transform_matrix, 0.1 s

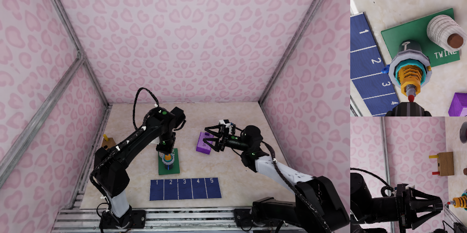R 293 -82 258, 34 94 -4, -7 -2 -100, 80. L 253 102 193, 0 0 -100, 97 -23 0, 28. Camera -115 61 884, 64 0 -77, -1 -100 -1
right matrix: 0.939 -0.065 0.338 0.293 -0.340 -0.017 0.940 -0.082 -0.056 -0.998 -0.038 0.258; gripper: 0.080
left matrix: 0.234 0.972 0.000 0.253 0.972 -0.234 0.001 0.102 0.001 -0.001 -1.000 0.193; gripper: 0.028

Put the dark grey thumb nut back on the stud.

right matrix: 0.939 -0.065 0.338 0.293 -0.340 -0.017 0.940 -0.082 -0.055 -0.998 -0.038 0.258
left matrix: 0.235 0.972 -0.004 0.252 0.972 -0.235 -0.001 0.098 -0.002 -0.004 -1.000 0.187; gripper: 0.023
